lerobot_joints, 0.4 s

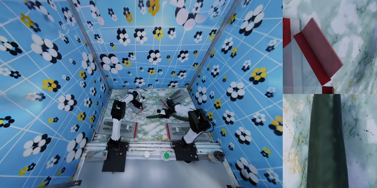R joints 16 97 54 -37 -39 -75, 272 -121 58, -3 64 -77, 100 6 1, 31. L joints -18 127 98 -59 40 23, 370 71 60, -20 -60 -77, -60 -55 59, 1. Camera -135 45 915, 65 3 -76, 1 -100 -4
{"right_j1.pos": 15.9, "right_j2.pos": 97.3, "right_j3.pos": 54.2, "right_j4.pos": -37.1, "right_j5.pos": -38.7, "right_j6.pos": -75.3, "right_grip.pos": 32, "left_j1.pos": -17.7, "left_j2.pos": 126.6, "left_j3.pos": 97.6, "left_j4.pos": -59.5, "left_j5.pos": 39.7, "left_j6.pos": 22.7, "left_grip.pos": 1}

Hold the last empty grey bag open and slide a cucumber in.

{"right_j1.pos": 16.0, "right_j2.pos": 96.6, "right_j3.pos": 55.0, "right_j4.pos": -37.6, "right_j5.pos": -41.1, "right_j6.pos": -75.4, "right_grip.pos": 28, "left_j1.pos": -12.8, "left_j2.pos": 136.1, "left_j3.pos": 108.3, "left_j4.pos": -69.9, "left_j5.pos": 59.1, "left_j6.pos": 21.7, "left_grip.pos": 0}
